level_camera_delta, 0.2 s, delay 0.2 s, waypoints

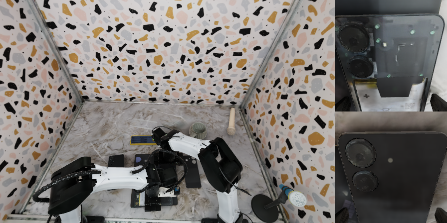R 26 810 369, -1 100 1, 100 1 5, 100. L -40 812 215, 2 100 0, 5 0 -100, 94. Camera 831, 2 74 68, 100 -3 0

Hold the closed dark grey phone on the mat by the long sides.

R499503498500500499499 L499479500500499501501
